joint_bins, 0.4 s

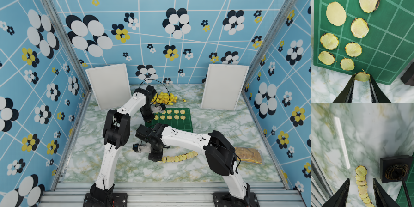R joints 61 123 99 -63 -1 -24, 202 70 49, 0 6 -100, 100 -9 -1, 50. L joints -22 135 117 -67 5 47, 435 109 36, 3 -10 -99, -94 -33 1, 32. Camera -114 62 882, 62 1 -78, 0 -100 -1

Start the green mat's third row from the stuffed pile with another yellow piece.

129 133 125 130 131 128 141 127 128 117 136 125 128 57
